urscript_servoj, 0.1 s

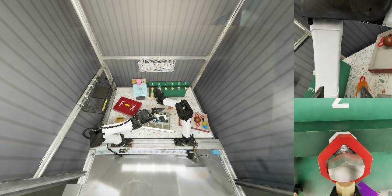R joints 31 119 81 10 35 14, 531 -94 133, 91 -12 -40, -11 -99 5, 16. L joints -66 70 46 23 1 47, 171 -82 305, 39 -92 -3, -64 -24 -73, 44. Camera -147 49 897, 61 1 -79, -1 -100 -2
servoj([0.5423, 2.0803, 1.4081, 0.1707, 0.6166, 0.2480]) # right
rq_move(210) # right
servoj([-1.1462, 1.2285, 0.7990, 0.4048, 0.0248, 0.8274]) # left
rq_move(135) # left

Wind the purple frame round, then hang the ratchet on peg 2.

servoj([0.5416, 2.0829, 1.4062, 0.1663, 0.6171, 0.2497]) # right
rq_move(255) # right
